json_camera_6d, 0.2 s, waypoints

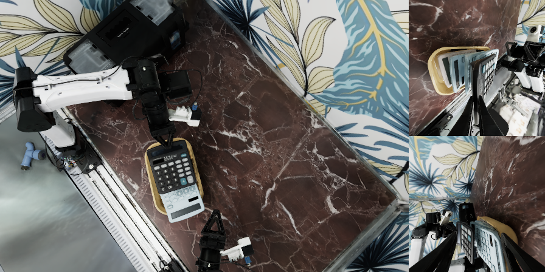R 33 238 746, 16 -84 51, 3 52 85, 74. L -107 23 745, 15 78 60, 27 55 -79, 9. Camera 923, 0 -22 -97
{"right": {"position": [0.033, 0.238, 0.746], "rotation": [0.987, 0.124, -0.105, 0.025, 0.522, 0.853], "gripper": 0.074}, "left": {"position": [-0.107, 0.023, 0.745], "rotation": [0.951, -0.280, 0.132, 0.272, 0.553, -0.788], "gripper": 0.009}}

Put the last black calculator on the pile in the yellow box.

{"right": {"position": [0.033, 0.238, 0.746], "rotation": [0.987, 0.123, -0.107, 0.028, 0.522, 0.853], "gripper": 0.075}, "left": {"position": [-0.112, 0.029, 0.728], "rotation": [0.956, -0.283, 0.081, 0.235, 0.569, -0.788], "gripper": 0.000}}
